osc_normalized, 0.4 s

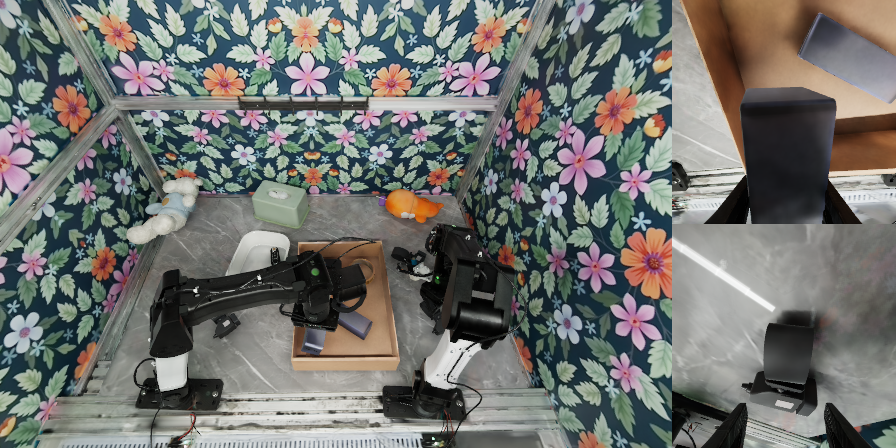R 236 -370 63, -26 -8 -96, 61 -78 -11, 55. L 135 -36 152, 6 2 -100, -12 -99 -2, 49. Camera -157 -83 882, 64 1 -77, 3 -100 1

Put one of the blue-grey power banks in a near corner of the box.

[0.000, 0.000, 0.000, 0.000, 0.000, 0.000, -0.18, 0.023, 0.015, -0.020, 0.008, -0.040, 0.125, 0.85]
